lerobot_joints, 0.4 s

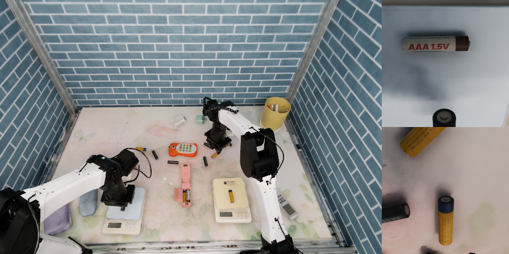R joints 17 136 118 -73 0 69, 437 -165 55, -2 0 -100, -78 -63 1, 30. L joints -30 81 50 -59 0 -25, 189 197 74, -1 0 -100, -7 -100 0, 13. Camera -143 -31 866, 66 -2 -75, -3 -100 1
{"right_j1.pos": 17.3, "right_j2.pos": 135.9, "right_j3.pos": 118.4, "right_j4.pos": -73.0, "right_j5.pos": 0.1, "right_j6.pos": 68.7, "right_grip.pos": 32, "left_j1.pos": -29.7, "left_j2.pos": 81.2, "left_j3.pos": 49.5, "left_j4.pos": -58.9, "left_j5.pos": 0.1, "left_j6.pos": -25.5, "left_grip.pos": 14}

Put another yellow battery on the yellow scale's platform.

{"right_j1.pos": 16.8, "right_j2.pos": 137.6, "right_j3.pos": 113.2, "right_j4.pos": -66.2, "right_j5.pos": 0.1, "right_j6.pos": 69.1, "right_grip.pos": 32, "left_j1.pos": -28.7, "left_j2.pos": 83.8, "left_j3.pos": 46.3, "left_j4.pos": -53.5, "left_j5.pos": 0.3, "left_j6.pos": -23.5, "left_grip.pos": 0}
